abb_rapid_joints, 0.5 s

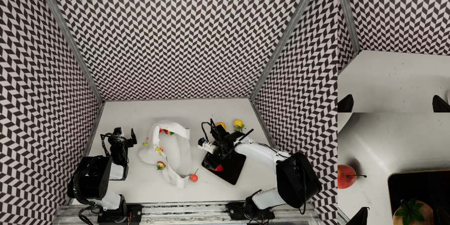R joints 25 85 51 -49 -17 -21, 220 -147 69, -2 29 -96, 73 -65 -21, 74. L joints -2 90 13 72 -9 -1, 373 321 142, 99 12 -10, 12 -99 1, 92. Camera -108 65 889, 63 0 -77, -2 -100 -2
T_ROB_R: MoveAbsJ [25.3,85.4,51.5,-48.7,-16.7,-21.3], vmax, fine, tool0;
T_ROB_R: g_MoveTo 74.0;
T_ROB_L: MoveAbsJ [-1.8,89.6,12.9,71.7,-9.0,-0.9], vmax, fine, tool0;
T_ROB_L: g_MoveTo 91.6;

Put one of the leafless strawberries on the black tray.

T_ROB_R: MoveAbsJ [44.4,81.8,59.2,-45.6,-4.7,1.7], vmax, fine, tool0;
T_ROB_R: g_MoveTo 83.6;
